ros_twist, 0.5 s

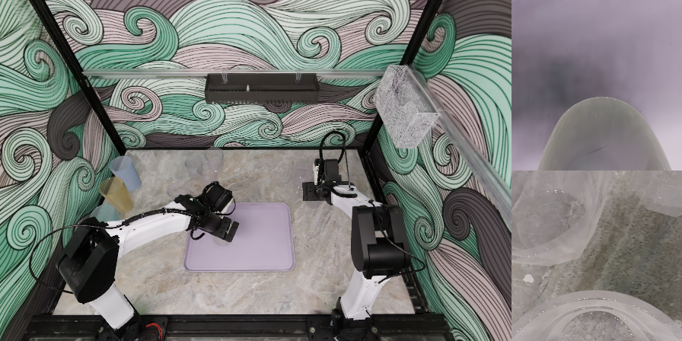R 449 -282 73, 59 3 -81, 6 -100 0, 82. L 294 67 79, 32 -15 -93, -40 -92 1, 96. Camera -129 -58 877, 65 0 -76, 0 -100 -1

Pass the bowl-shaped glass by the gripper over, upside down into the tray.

right_twist: {linear: {x: -0.020, y: 0.057, z: 0.067}, angular: {x: 0.37, y: 0.10, z: -0.09}}
right_gripper: {position: 0.067}
left_twist: {linear: {x: 0.009, y: 0.001, z: 0.080}, angular: {x: -0.26, y: 0.05, z: 0.03}}
left_gripper: {position: 0.097}
